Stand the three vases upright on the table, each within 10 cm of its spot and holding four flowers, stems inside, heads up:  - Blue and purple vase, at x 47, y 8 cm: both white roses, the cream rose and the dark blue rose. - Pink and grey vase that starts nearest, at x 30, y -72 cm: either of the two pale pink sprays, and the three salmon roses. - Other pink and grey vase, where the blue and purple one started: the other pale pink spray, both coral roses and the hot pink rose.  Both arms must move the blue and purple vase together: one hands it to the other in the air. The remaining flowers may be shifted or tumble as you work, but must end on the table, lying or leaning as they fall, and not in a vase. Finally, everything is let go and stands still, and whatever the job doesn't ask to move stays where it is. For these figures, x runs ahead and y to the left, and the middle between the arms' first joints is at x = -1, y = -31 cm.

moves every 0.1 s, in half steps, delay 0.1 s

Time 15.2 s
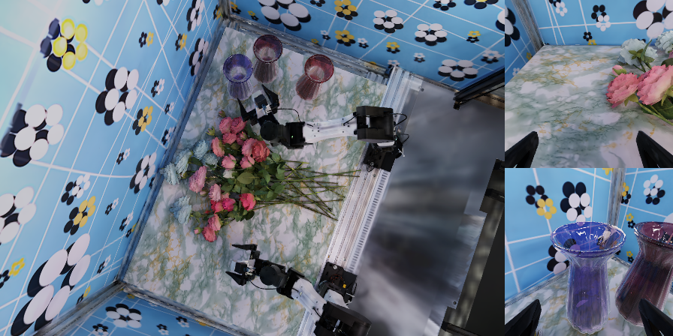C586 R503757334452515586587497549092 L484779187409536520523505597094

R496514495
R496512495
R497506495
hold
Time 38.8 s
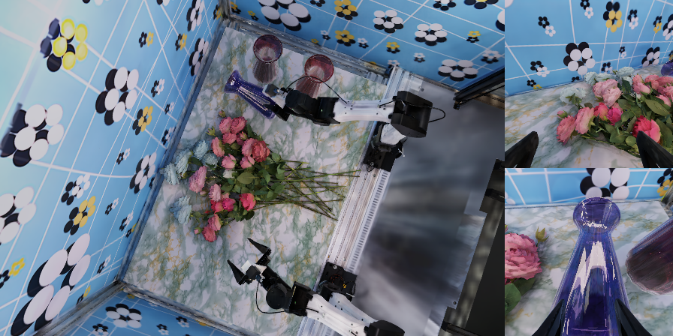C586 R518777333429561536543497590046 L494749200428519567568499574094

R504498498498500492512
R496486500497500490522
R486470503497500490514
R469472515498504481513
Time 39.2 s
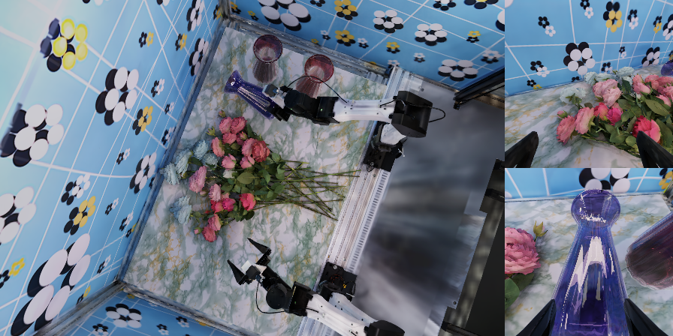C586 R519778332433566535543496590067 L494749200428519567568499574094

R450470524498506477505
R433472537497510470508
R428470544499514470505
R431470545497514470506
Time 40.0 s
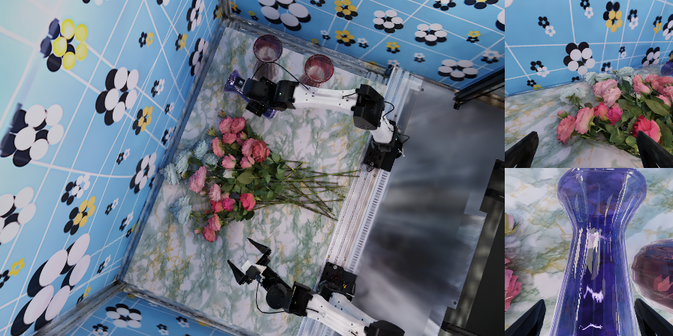C586 R507784338469590530545486588083 L494749200428519567568499574094

R452464530500506504500
R451464528500506509500
R454458525503504514500
R453458523503504516500
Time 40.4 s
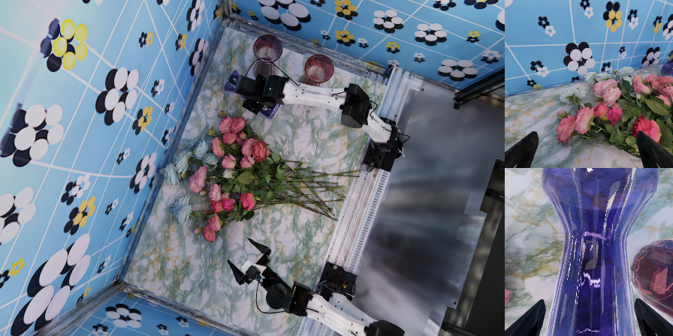C586 R506786340479594527545484588083 L494749200428519567568499574094

R451456524503504516500
R442456528502504519500
R444460527502504519500
R453460523502504519500
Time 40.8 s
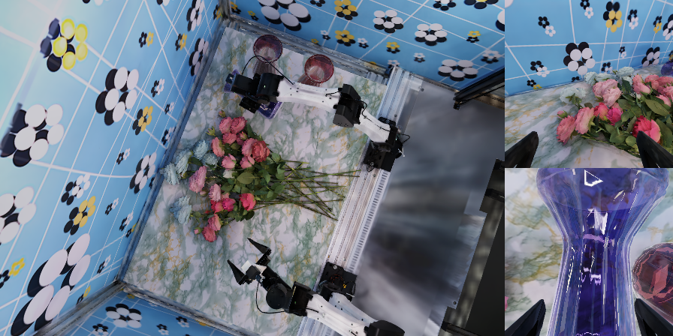C586 R504787341483595526545484588083 L494749200428519567568499574094

R459456520503502521500
R461454517507502523500
R458450518508502525500
R454450520509502527500
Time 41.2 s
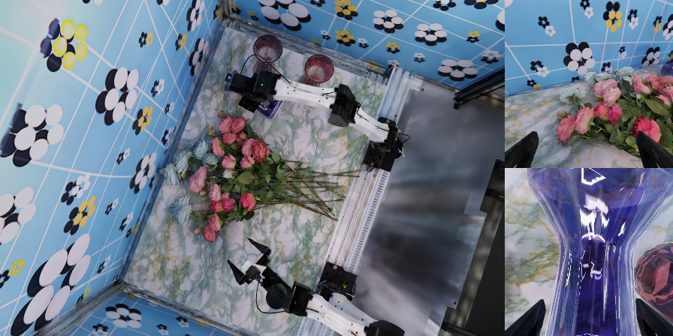C586 R505788341486596524545484588083 L494749200428519567568499574094

R454448520509502527500
R456450519509502527500
R460456517507502523500
R470466512506502517500
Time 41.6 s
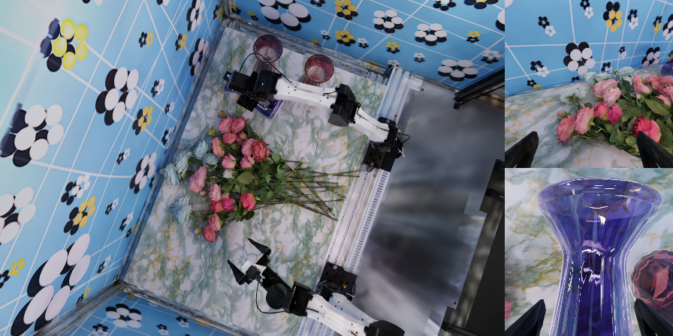C586 R502786342482595525546485588083 L494749200428519567568499574094

R479472508504502513500
R491486504503500507500
R500494500
R506496499
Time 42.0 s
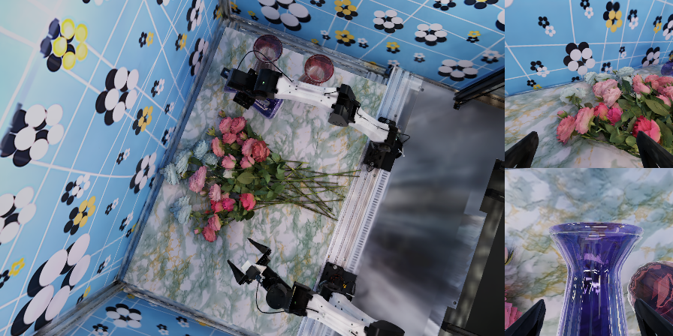C586 R498783344475593527547487587083 L494749200428519567568499574094

R506492499
R504492500
R503492501
R504496500
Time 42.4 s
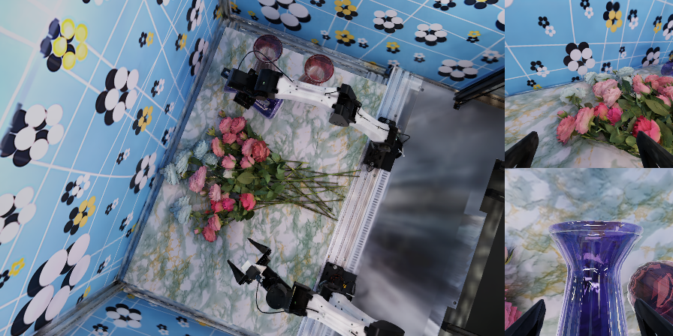C586 R498783344475593528547487587083 L494749200428519567568499574094

hold
R504504498
hold
hold
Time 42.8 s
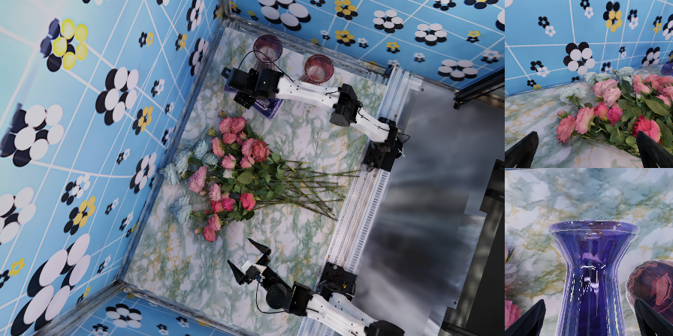C586 R499782344475593528547487587083 L494749200428519567568499574094

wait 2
R496506502
R492512506
R486520513499500503500
R480526519500500504500
R477538522
R476546523
R476556519500498500500
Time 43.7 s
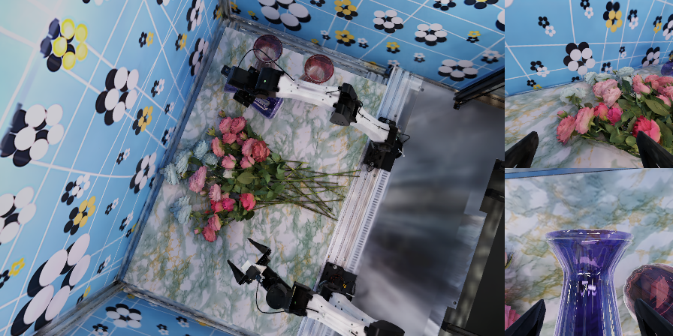C586 R498782345473592529548487587083 L494749200428519567568499574094

R478562515
R485558510
R486556509
R489560510
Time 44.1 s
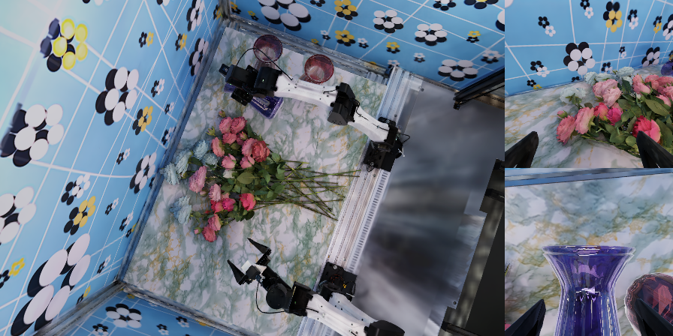C586 R495784348471591530548487587083 L494749200428519567568499574094

R491564509496500495500
R491564509
R488560508
R492558506496500495500
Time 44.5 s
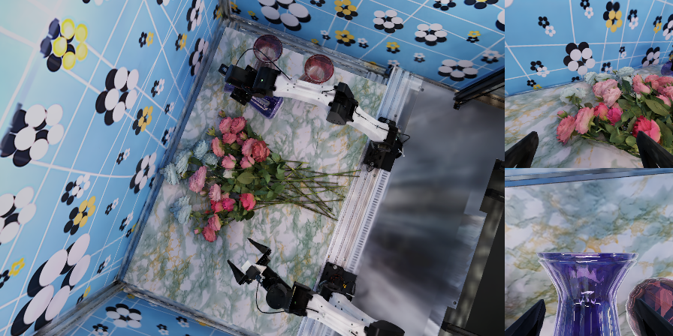C586 R494786349470591530549487586083 L494749200428519567568499574094

R495558503495498494500
R496554502495498494491
R496548502496498495491
R496546502496498495482
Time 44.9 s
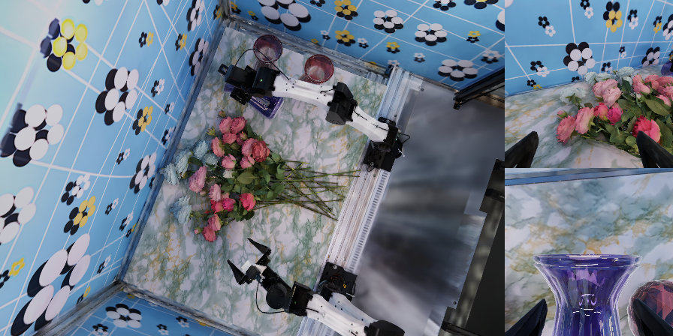C586 R494787349471591530549487586080 L494749200428519567568499574094

R496546502496498495482
R500544500495500494482
R503542501497500493482
R504540500497500493491
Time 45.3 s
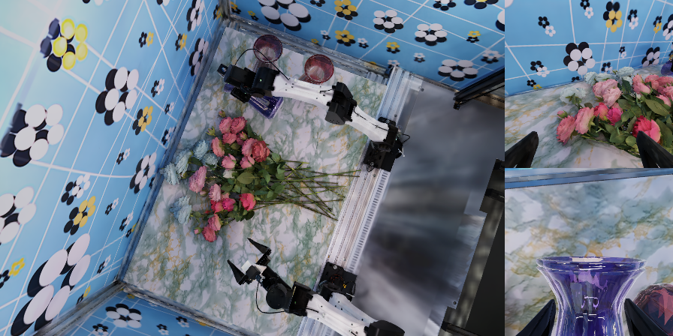C586 R493788349469590530548488587064 L494749200428519567568499574094

R508540498496500491491
R508540498496500491491
R510540497497500490490
R512540497497500490490
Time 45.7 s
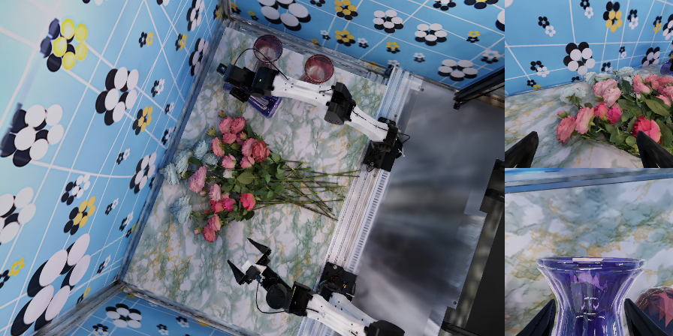C586 R492788350469590530549488587064 L494749200428519567568499574094

R512538497497500490490
R512540497496500491490
R512540497496500491490
R511540495496500491490
R512540497497500490490
R512538497497500490490
R512538497497500490490
R512540497496500491490
R512540497496500491490
R511540495496500491490
R500500500500500500490
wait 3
R500502500500500500519
R500502500500500500519
R501500497500500500514
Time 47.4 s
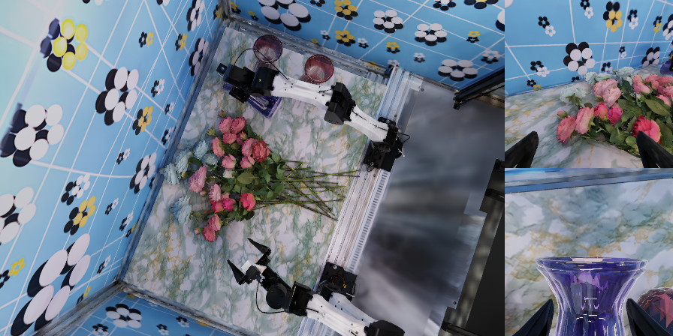C586 R492788350469590530549488587068 L494749200428519567568499574094

R499482498
R495470498503500505500
R493468499501500506500
R495472498
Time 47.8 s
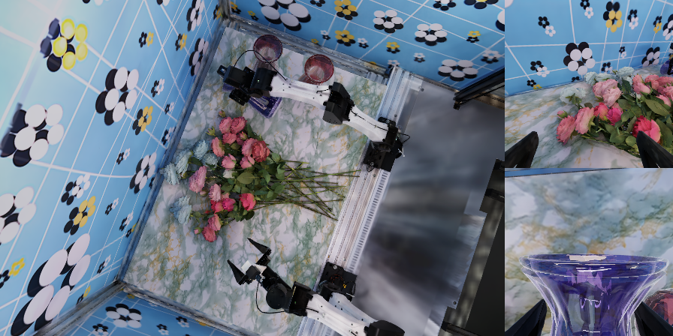C586 R493792350471591529548488587081 L494749200428519567568499574094

R495476498
R497482499501500502500
R499488498
R501494497500500500500
R504502498501500497500
R504506498500500496500
R505508497
R504508498
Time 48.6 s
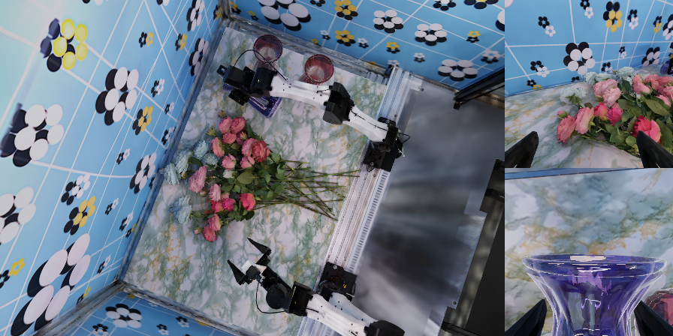C586 R493792350471591529548488587081 L494749200428519567568499574094

R504510498
R504510498
R504510498
R504510498
R504510498
R504510498
R504508498
R503508501
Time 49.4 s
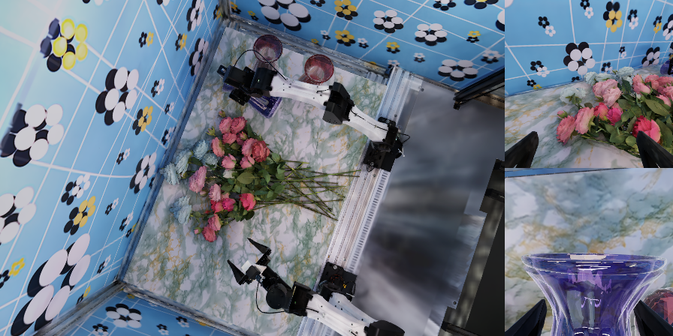C586 R493792350472592529548488587081 L494749200428519567568499574094

hold
hold
R498496501
hold
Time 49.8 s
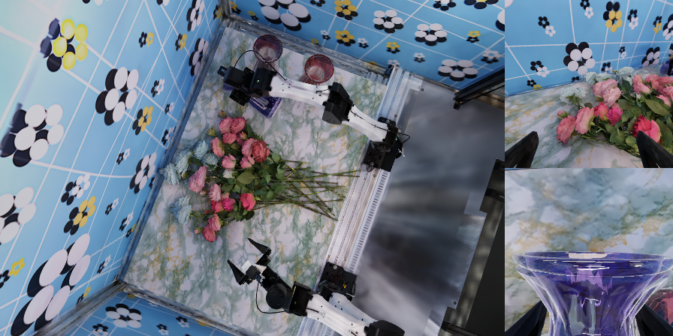C586 R493793350473592529548487587081 L494749200428519567568499574094

hold
hold
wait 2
R500502500499500498495
R500502500500500500495
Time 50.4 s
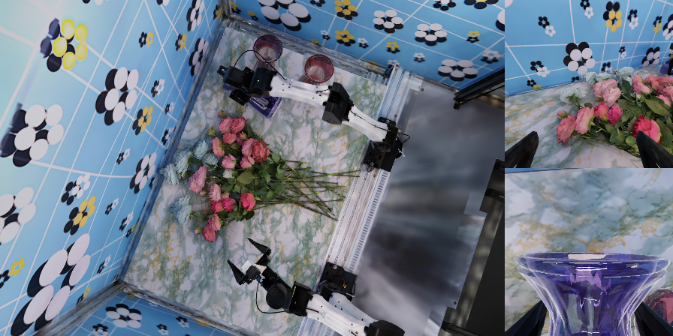C586 R493793350473592529548487587081 L494749200428519567568499574094

R500500500500500500492
R502500499500500500492
R502500499500500500492
R502500499500500500492
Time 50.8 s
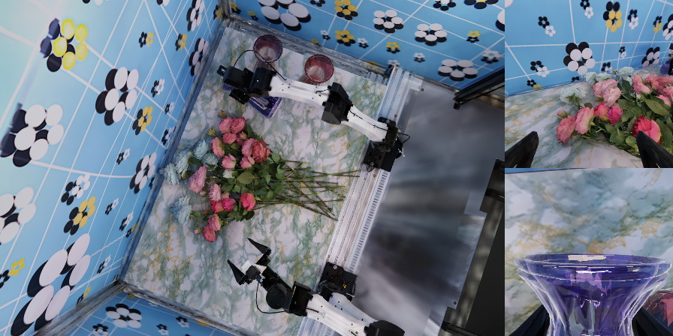C586 R493793350473592529548487587071 L494749200428519567568499574094

R503500501500500500492
R503500501500500500495
R504500498499500498495
R504500498499500498506
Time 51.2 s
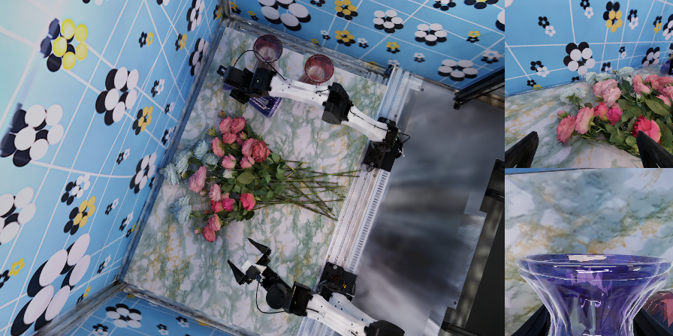C586 R493793350472592529548487587069 L494749200428519567568499574094

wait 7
R502492499502500504504
R502484499504500509500
R505472496509500518500
R503460496512498525500
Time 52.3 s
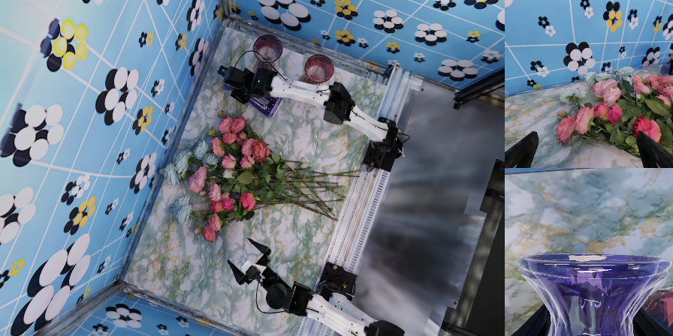C586 R494793350471591530548487587069 L494749200428519567568499574094

R498446496515498535500
R489432496518496542500
R479422494520494550500
R469410495523492558500
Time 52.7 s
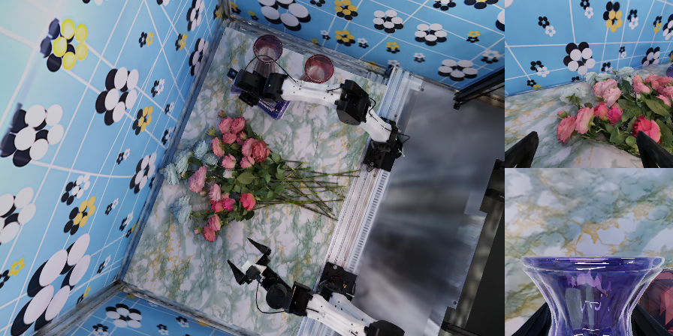C586 R500792348467589531549487587069 L494749200428519567568499574094

R462404494523490562500
R459406493522488563500
R460406491522488563500
R459406489520486564500
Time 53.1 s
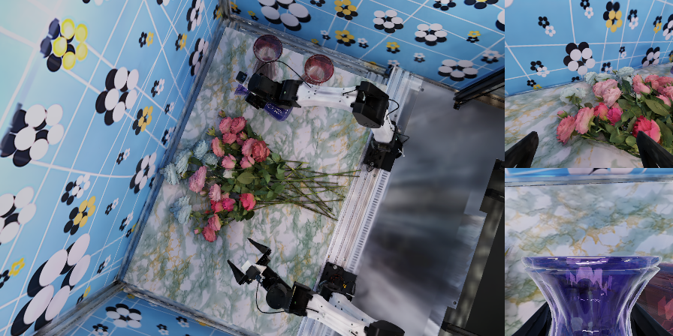C586 R503786345452580536546489588069 L494749200428519567568499574094

R464408486520486564500
R469408482518484565500
R479408479516482565500
R485410478515482564500
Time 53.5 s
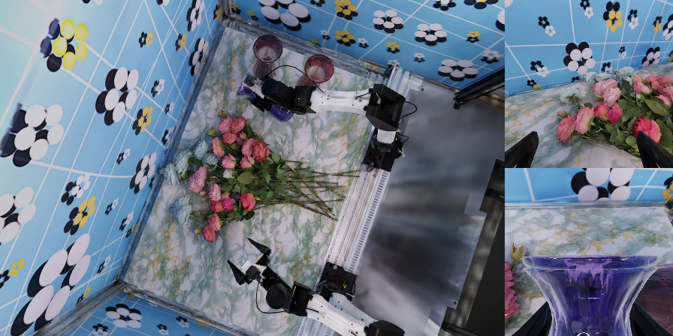C586 R505779342436566538543491590068 L494749200428519567568499574094

R492414475515480564500
R495416471514480562500
R501420470513480563500
R504426471511480559500
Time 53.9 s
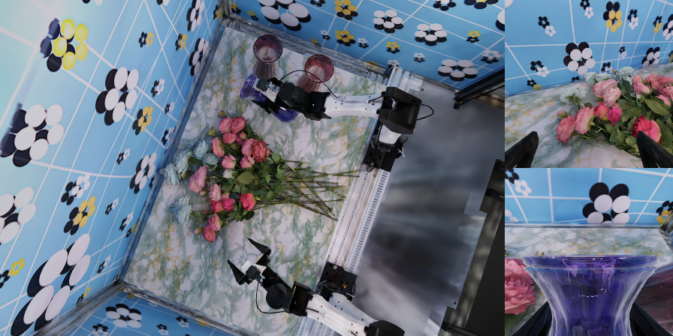C586 R508772338421550536538493592068 L494749200428519567568499574094

R499438476508482549500
R501444479506484544500
R503450483506486539500
R509454482506488535500
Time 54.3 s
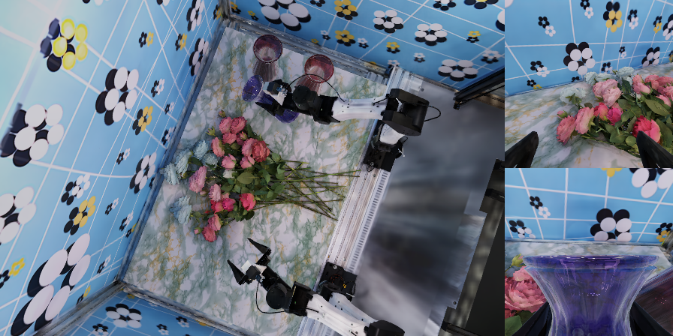C586 R510767335412534533533495594068 L494749200428519567568499574094

R510458484504488531500
R506462486504490527500
R506464486503490525500
R506464486503490525500
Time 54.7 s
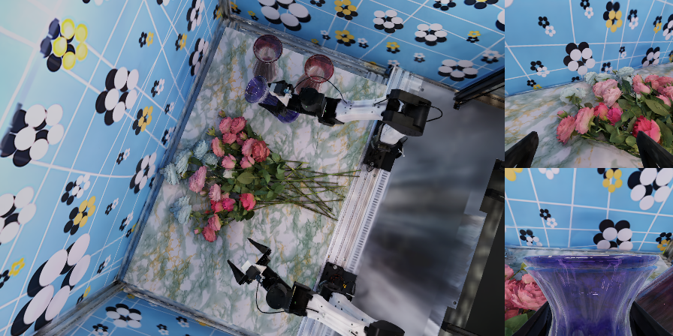C586 R512765334408526531531496595068 L494749200428519567568499574094

R511464486503490525500
R509466487502492523500
R506468488501492520500
R502470490502494517500
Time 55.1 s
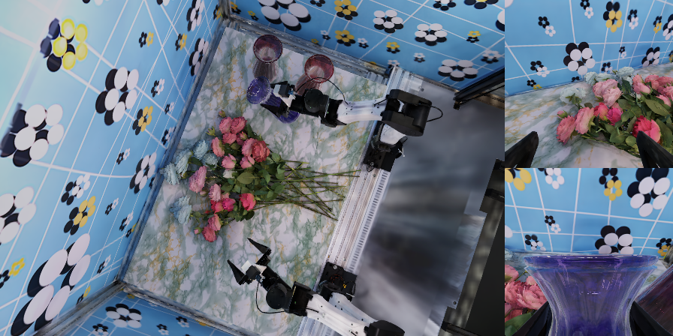C586 R514764333407520530529496595068 L494749200428519567568499574094

R500472491501494515500
R500472491501494515500
R500472491500494513500
R499474494500494513500
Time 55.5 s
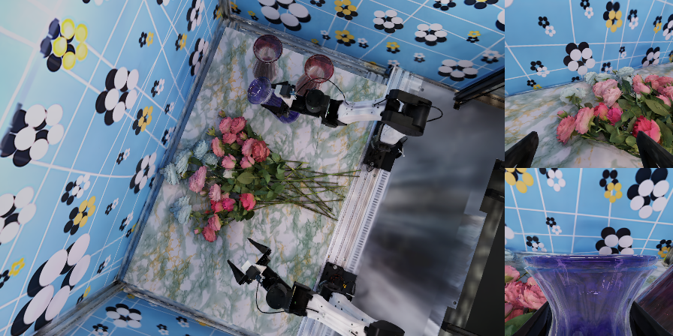C586 R514764333406518529529496596068 L494749200428519567568499574094

R497474495499496512500
R497476495501496511500
R496476497500498509500
R496478500500500509500
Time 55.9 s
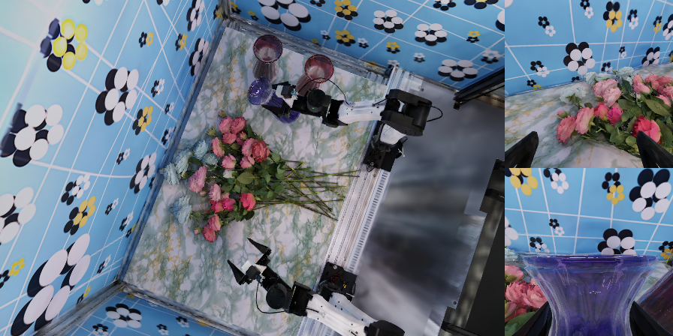C586 R514763332405517527527497596068 L494749200428519567568499574094

R496478502502500508500
R496478502502502508500
R497478504503502507500
R497480504503502507500
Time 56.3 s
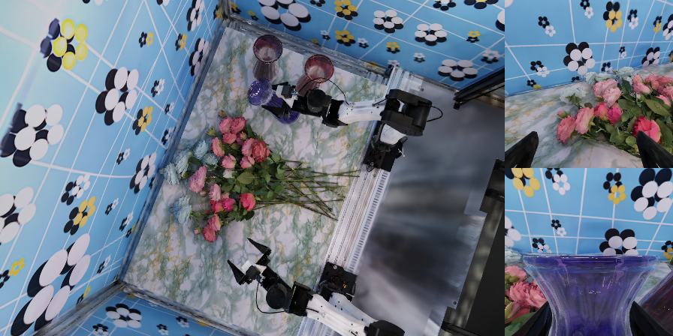C586 R514763332405517526526498597068 L494749200428519567568499574094

R498480505503502507500
R498480505503502507500
R497480504503502505500
R497480504503502505500
R497482504504502505500
R497484504
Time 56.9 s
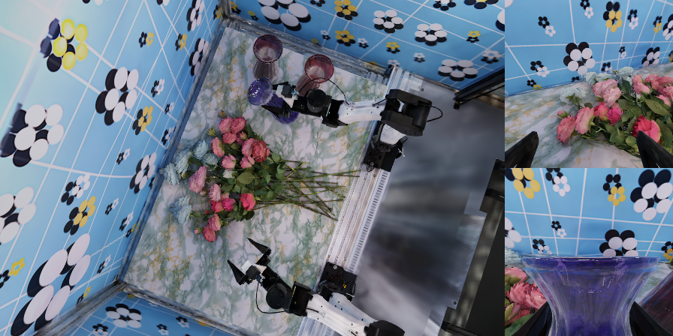C586 R514763332405516526526499597068 L494749200428519567568499574094

R497486504
R499488503
R499490503
R498490501
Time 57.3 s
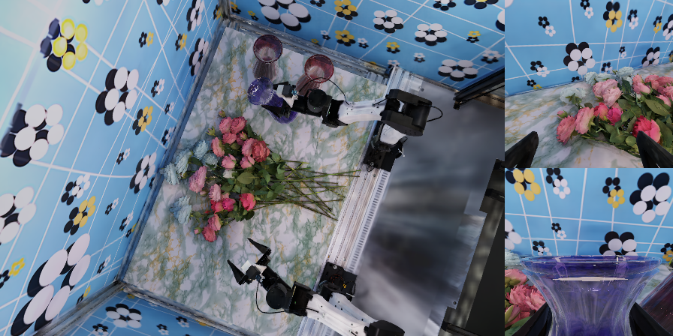C586 R514762332405515526526498596068 L494749200428519567568499574094

R498492501
R499492503
R498492501
R498492501
R497494499
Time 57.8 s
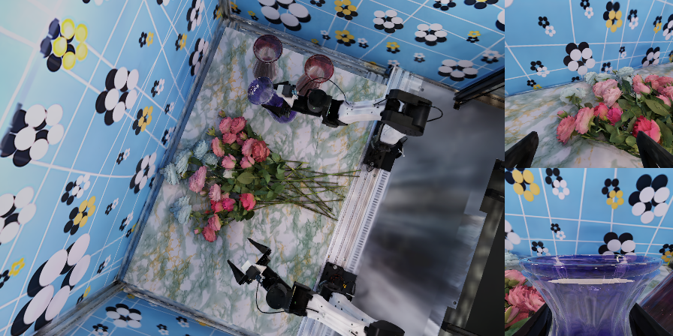C586 R514762332405514527527498596068 L494749200428519567568499574094

R498496501
hold
hold
hold
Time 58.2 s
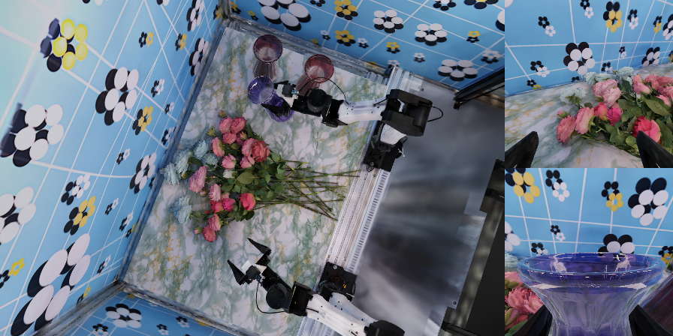C586 R514761332405514527527497596068 L494749200428519567568499574094

R501504497497498499504
hold
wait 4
R501488497500498504490 L504488509501508502500
R502474495502496508490 L511474517503516501500
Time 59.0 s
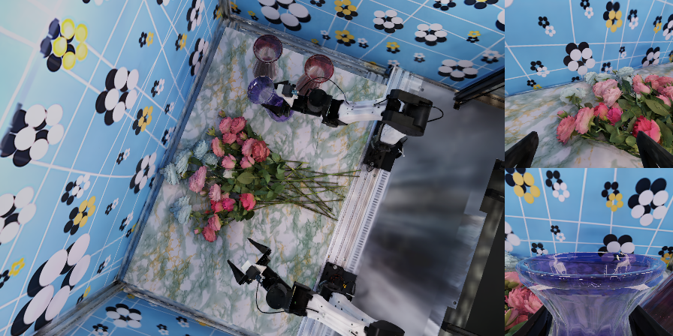C586 R514760332405514527527497596068 L494749200428519567568499574094

R504450489503492514490 L518452532504528505500
R505426487503488521490 L525432546507538505500
R506406484504486527490 L532420551507546505500
R505398482505484529490 L537422553507548505500
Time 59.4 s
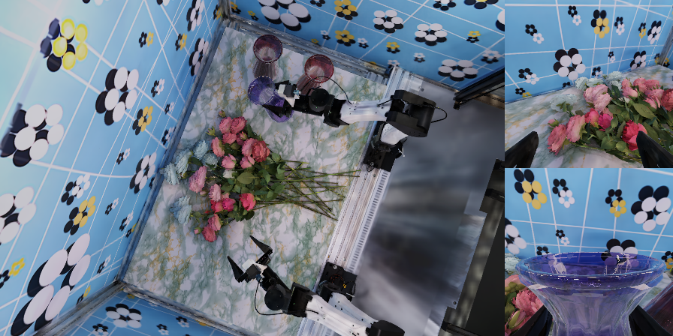C586 R514756331403510524523498597068 L495743204435516575575499566094

R506396471504478531490 L541426553506550504500
R504390458502470532490 L543432552505552502500
R505388446502466532490 L542444551503550501500
R506382439501462533490 L541456549502548499500
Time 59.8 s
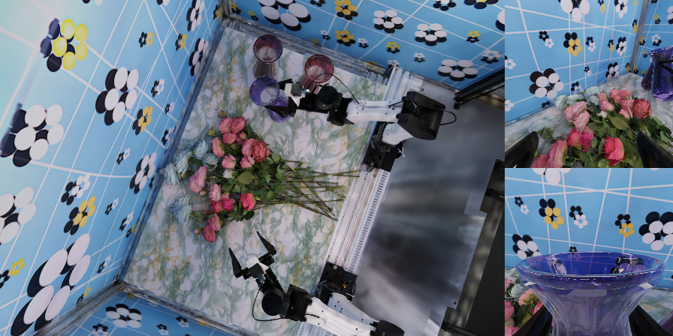C586 R515744326401500514514499599068 L499730211452509587588500548094

R505396446501468530490 L536474538501540497500
R506400444501466529490 L541478538503538496500
R507404441501464529490 L543478537503538496500
R508412447501468526490 L539478534504534498500
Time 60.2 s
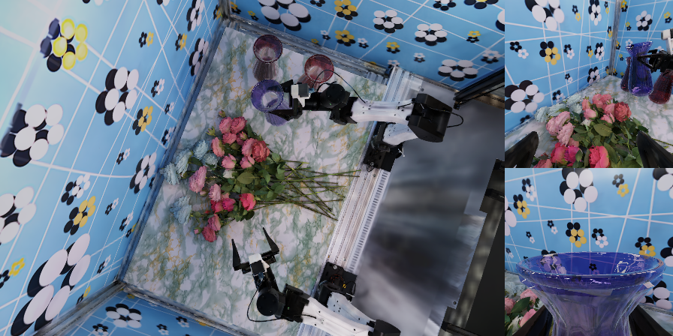C586 R515733319400490498498501600068 L503725217468508595595500532094

R509408436500466527490 L540474536504536498500
R512408423501462529490 L541474538504538498500
R512418432499466525490 L535476532504534498500
R512428423498464523490 L535474532505534497500
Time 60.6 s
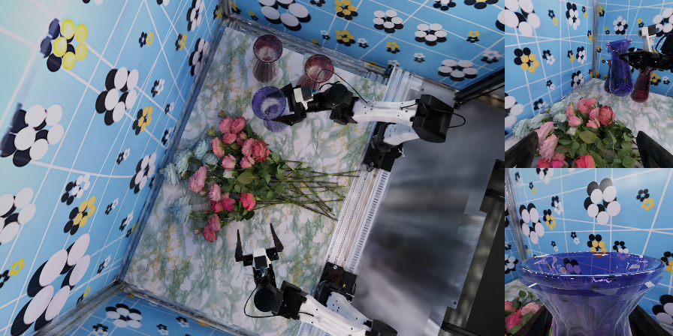C586 R515726311402485484484502599068 L507723221482506598598500518094

R512438419497462521490 L538474533505536497500
R510448429498468519490 L534472528505532497500
R509452422496464520490 L536468529506534499500
R508456420495464518490 L539466530507536501500
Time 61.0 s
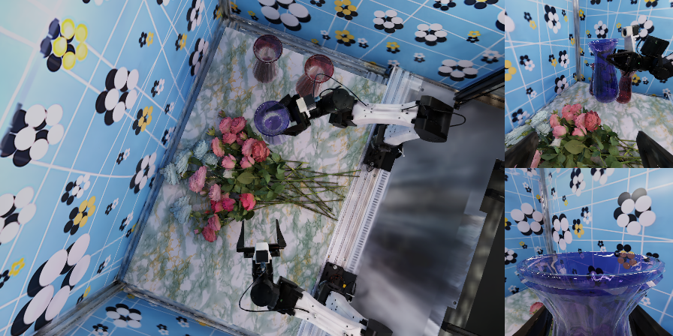C586 R516719297409478464462502593068 L512720226498504600600499502094

R503464432496468515490 L534470528504532500500
R500474427494466512490 L531474523504530500500
R496482424494466510490 L529476519504526500500
R494488436492470506490 L523480515502522499500
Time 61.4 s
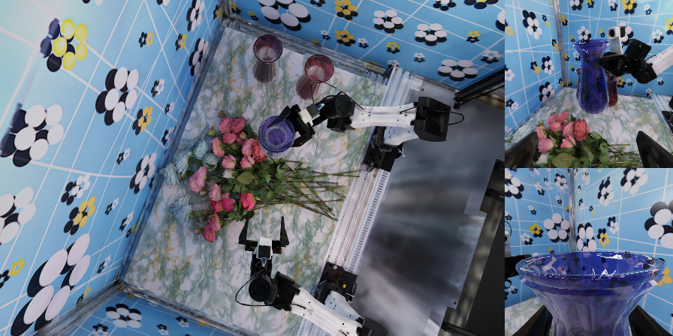C586 R518713284420472448446499584068 L516716230512502599599499488094

R495488429492468506490 L516484510502516499500
R495484429492466506490 L511488504502510499500
R494486441492472506490 L508494503501506497500
R494488441494474505490 L505496502
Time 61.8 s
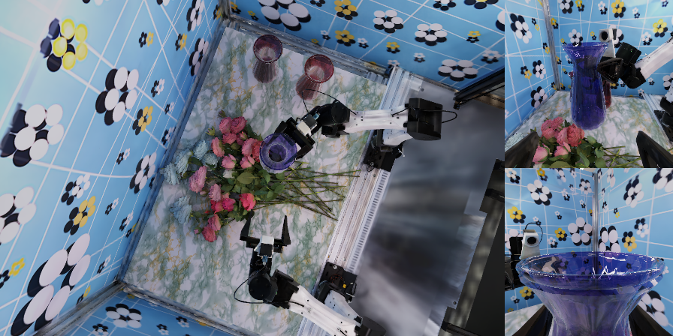C586 R519711272432469434430499572068 L518714231517500598598500482094

R493492450493478503490 L505498502
R490496456492480502490 L504500503
R486498462491484500490
R483504475492490497490
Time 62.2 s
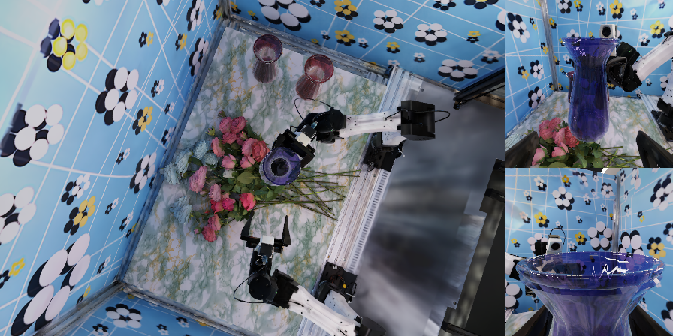C586 R520708262444466425420497560068 L518714232519500598598499481094

R482506482492494497490 L500496500
R480506487492496497490 L500496500
R478508486494496496490
R476508487493496495490
